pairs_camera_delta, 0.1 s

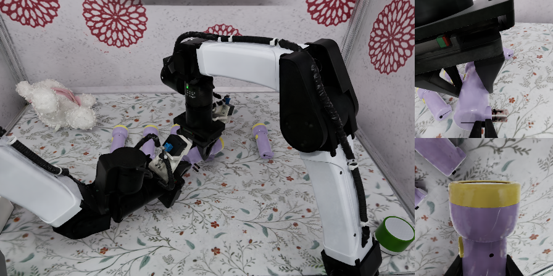R -20 32 673, -1 78 63, 76 41 -50, 36. L -50 66 632, 61 -27 75, 71 62 -35, 6. Camera 574, 1 -76 -65

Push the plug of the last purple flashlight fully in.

R: position x=+2 y=+5 z=-6 rotation rx=-1.5 ry=-0.5 rz=+0.7 grip=-36 | L: position x=-7 y=-10 z=+3 rotation rx=+0.2 ry=+0.2 rz=-0.5 grip=-5
